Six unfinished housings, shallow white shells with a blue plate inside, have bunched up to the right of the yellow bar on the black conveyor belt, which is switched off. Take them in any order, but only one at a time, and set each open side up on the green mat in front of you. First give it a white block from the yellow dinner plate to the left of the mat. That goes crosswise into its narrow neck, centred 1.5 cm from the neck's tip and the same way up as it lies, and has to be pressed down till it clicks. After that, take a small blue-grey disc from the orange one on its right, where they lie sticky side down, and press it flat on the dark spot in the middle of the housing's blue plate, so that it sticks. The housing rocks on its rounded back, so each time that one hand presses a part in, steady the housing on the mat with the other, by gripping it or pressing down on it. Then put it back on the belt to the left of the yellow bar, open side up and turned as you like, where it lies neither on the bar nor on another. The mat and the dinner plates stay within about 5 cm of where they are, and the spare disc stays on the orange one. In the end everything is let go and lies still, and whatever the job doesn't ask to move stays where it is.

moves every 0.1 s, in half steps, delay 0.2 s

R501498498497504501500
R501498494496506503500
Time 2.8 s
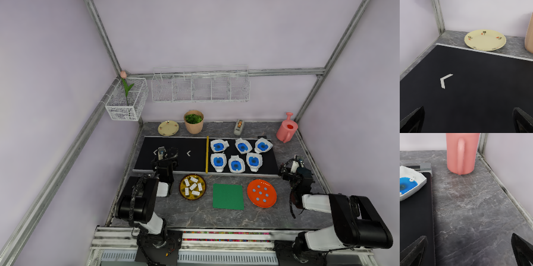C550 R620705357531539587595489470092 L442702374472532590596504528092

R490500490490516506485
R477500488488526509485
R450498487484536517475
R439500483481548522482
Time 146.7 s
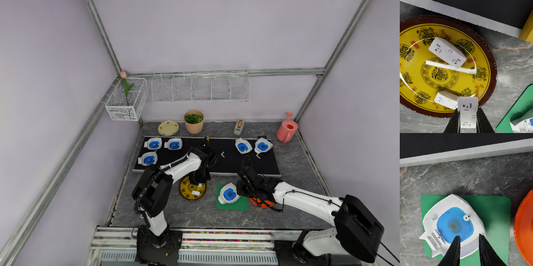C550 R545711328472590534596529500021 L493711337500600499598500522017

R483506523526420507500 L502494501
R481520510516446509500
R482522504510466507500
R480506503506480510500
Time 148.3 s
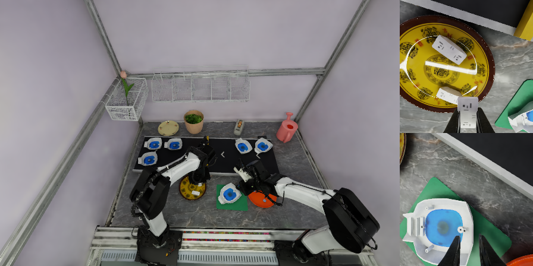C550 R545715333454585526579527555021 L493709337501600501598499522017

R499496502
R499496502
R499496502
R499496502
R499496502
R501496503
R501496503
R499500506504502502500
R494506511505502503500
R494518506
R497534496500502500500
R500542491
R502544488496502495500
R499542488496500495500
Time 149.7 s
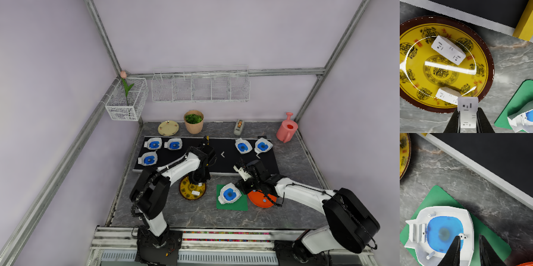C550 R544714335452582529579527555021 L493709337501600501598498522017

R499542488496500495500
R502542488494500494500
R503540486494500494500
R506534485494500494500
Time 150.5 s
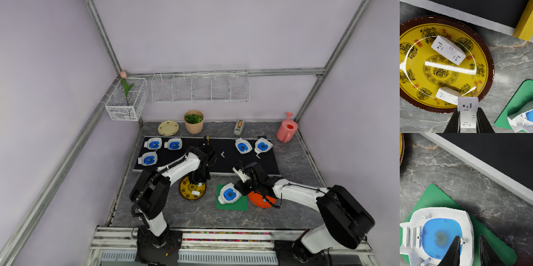C550 R543718335452582530580527554021 L493709337501600501598498522017

R507526488496500495500
R504514493497500496479
R501504498500500500479
R499500502500500500494
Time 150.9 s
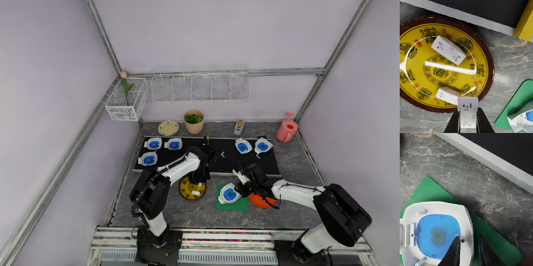C550 R544721333454584527580527554013 L493709337501600501598498522017

hold
R500498500
R500494500
R500474500
R502452501
R503450499500518500496
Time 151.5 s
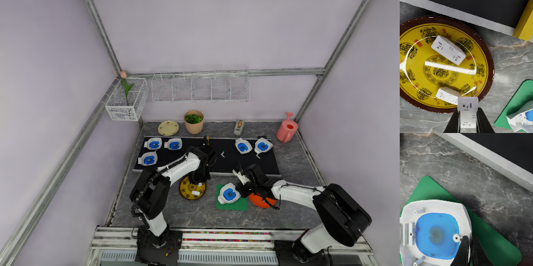C550 R544721333454584527580527553005 L493709337501600501598498522017

R503448504504534502496
R507462492504562502496
R515480481501586503496
R523494465499606502496
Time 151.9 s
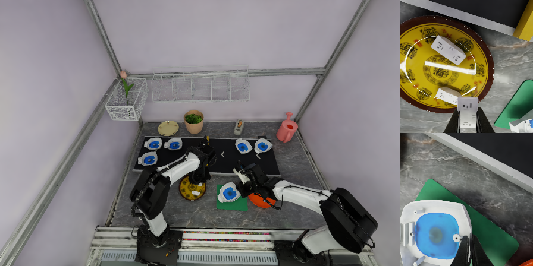C550 R543716332457585531584526547005 L493709337501600501598499522017

R526494464501620503496
R529490468504626502496
R535488469506630501496
R530484478508622502496
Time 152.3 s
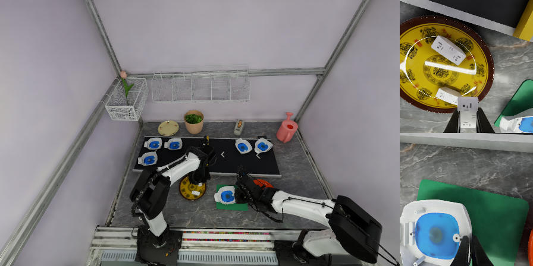C550 R542717322477586545597524502005 L493709337501600501598499522017

R525484479509614500496
R524484486509590500496 L508500498500514500490
R524486490508570498496 L515500497500528500490
R525496500508546498496 L546500491500562500490
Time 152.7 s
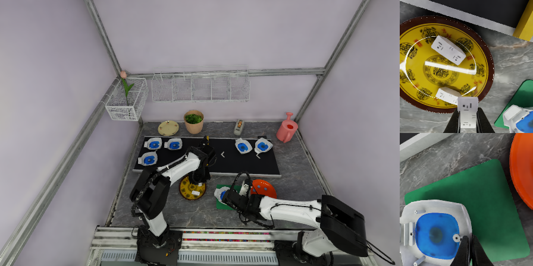C550 R540717316501586550586525455005 L494709337501600501598499521017

R520504504508528498496 L568500487500590500490
R519516506507516495496 L599500481500610500490
R519524506507510492496 L615500476499618502490
R520524504505506491496 L606510480501598503490
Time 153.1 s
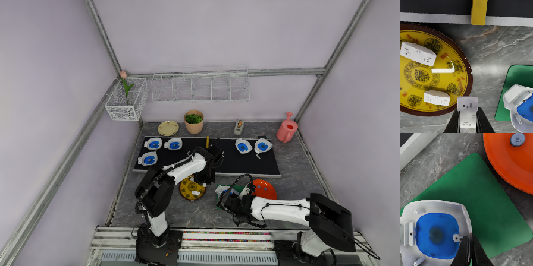C550 R540718316508586551577528442005 L503709336503600501600498491017

R521516502505504491496 L588518484502576501490
R519504503505504491496 L541524488498546504490
R521502500503502490496 L514524496498524504490
R521502500503502490496 L499514502501510503490
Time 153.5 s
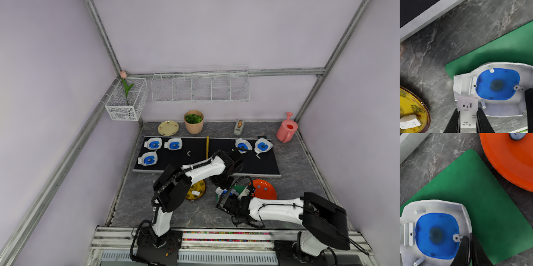C550 R540721316509585552575528441005 L522711332503600500583497445017

R521502500501502489496 L498508504
R521502500501502489496 L496504503
R521502500500502491496 L495504504
R519502499500502491496 L494504503
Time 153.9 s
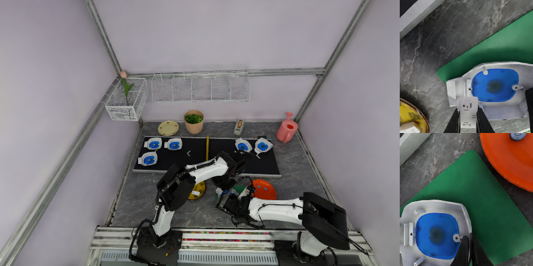C550 R540721316509585553575529441005 L523712331502600499579498439017

R515502497499502493496 L494504503
R514502496 L494504503
R509502496 L495504502
R506504497 L496504500
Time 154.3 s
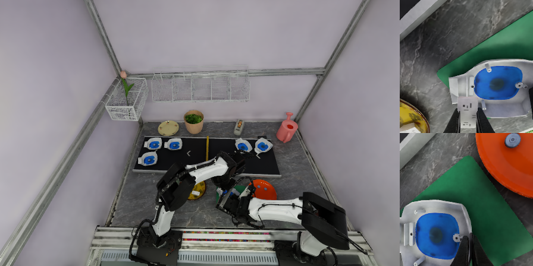C550 R542721317512584554575528440005 L523712332502600499579498439017

R505504496 L496504498
R504504497 L496504498
R504504497 L496504498
R504504497 L498502499
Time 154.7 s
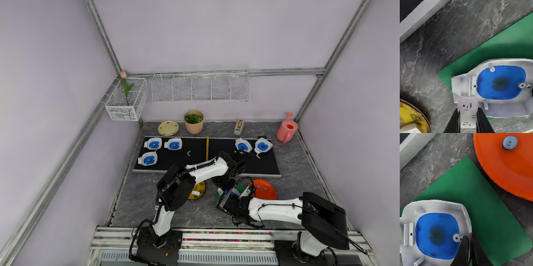C550 R542721317512583554575527440005 L523713332502600500579498439017

R504504497 L498502499
R504504497
R504504497
R504504497
R502504496
R502504496
R502502496 L499510506
R504502497 L498520512501502498490
R502502496 L498522512
R502502496 L497516510
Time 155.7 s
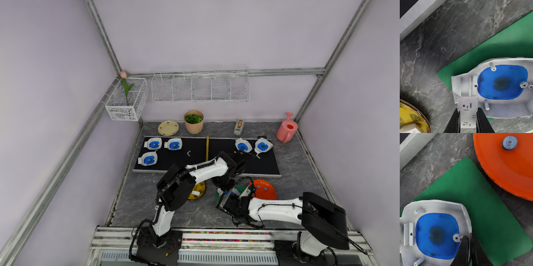C550 R542721317512583554575527440005 L523714332502600499578498438017

R502502496 L500508509
R504502497 L502506508
R504502497 L502508505
R502502496 L500510504
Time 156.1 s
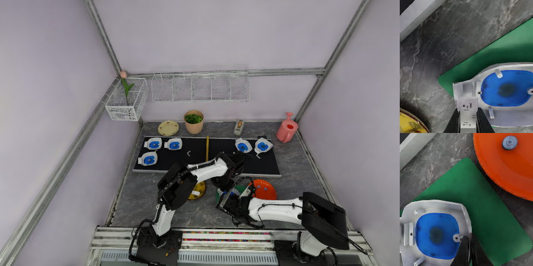C550 R542721317512583554575527440005 L522716333502600499578498437017

R502502496 L498510504
R502502496 L496508503
R504502497 L498506504
R504502497 L498504504
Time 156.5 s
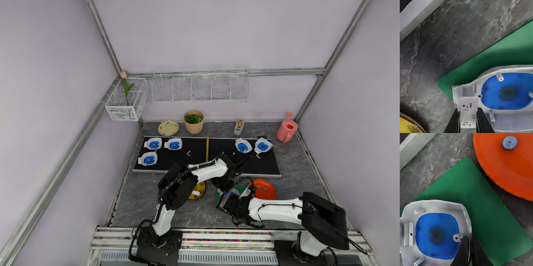C550 R542721317512584554575527440005 L522717333502600500578498437017

R502502496 L500502504
R502502496 L498500504
R502502496 L498500504
R504502497
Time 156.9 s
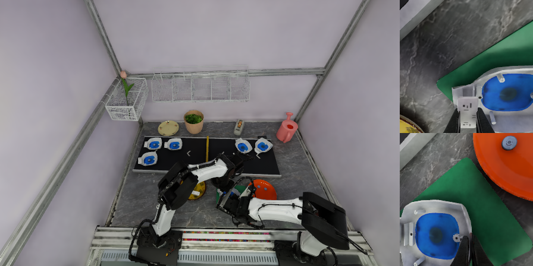C550 R542721317512584554575527440005 L522718333502600500578498438017

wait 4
L502504501
L504506502
L502512501
L502514501
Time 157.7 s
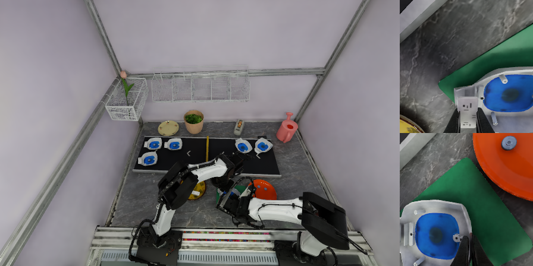C550 R542721317513584554575527440005 L522718333502600500578498438017

L500512500
L500508500
L489528492494500506490
L476550482489500512490
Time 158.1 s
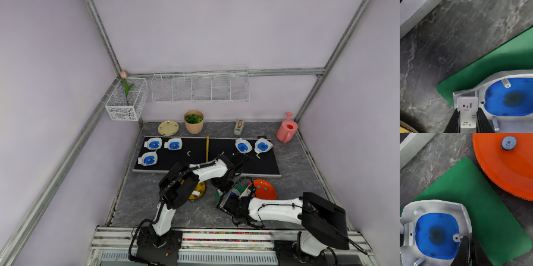C550 R542721317513584554575527440005 L522720333502600499578498438017

L462568473485500519490
L449586463480500525490
L437602452476500532490
L424614443470500538490
R501504498 L420614441471500541490
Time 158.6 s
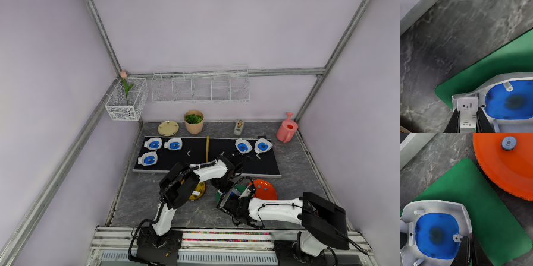C550 R542721317513583554575527440005 L522721333502600499578498438017

R501504498 L414616436468500542490
R501504498 L416614436469500540490
R501504498 L416614436471500541490
R501506498 L437588452478500532490
R502506496 L455562469484500521490
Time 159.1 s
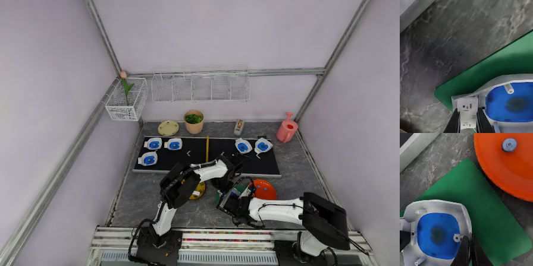C550 R542721317513583554576527441005 L522722333502600498578498438017

R499506497 L472538480490500515490
R500506496 L488518493496500507490
R501506498 L495514497498500504490
R501506498 L504502505503500499490
R501506498 L503504504
R501506498 L501504503
R501506498 L499504502
R501506498 L501504503
R499506497 L499504502
R500506496 L501504503
R499506497 L501504503
R501506498 L499504502
R501506498 L501504503
R501504498 L501504503
R501506498 L501504503
R501506498 L499504502
R499504497 L499504502
R498504499 L500502500500500500514
R499502502500500500496 L500498500
hold
L500498500500500500491
L500498500500500500491
L500496500501500498494
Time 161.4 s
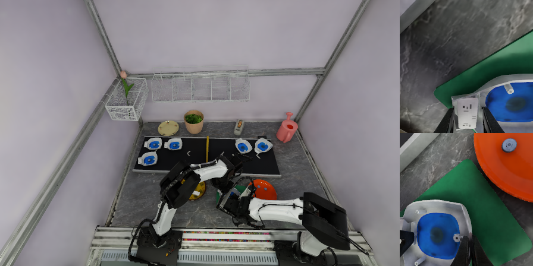C550 R542721317513583554576527441004 L522722333502600498578498438028

L500486500
L500478500
R497502501502500501522 L502466501
R497500501501500503522 L502454501
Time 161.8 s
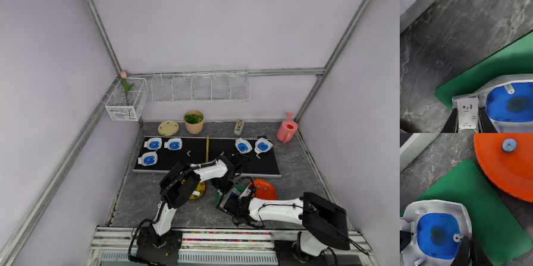C550 R542721317513583554576527441004 L522722333502600498578498438021

R493488505503500506515 L503432504
R480472512509500512500 L500412504
R474450515512500520500 L493420505
R470428518516500529500 L484434505506502497500
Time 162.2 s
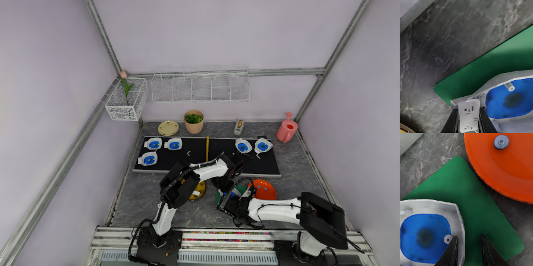C550 R544723315515584552577523440025 L523719333502600496578496438021

R464402524520500538500 L455452503509496496500
R453382532527500546500 L435462503510492494500
R465394545526500544500 L422472497515474485500
R489418551521500536500 L430474499521458473500
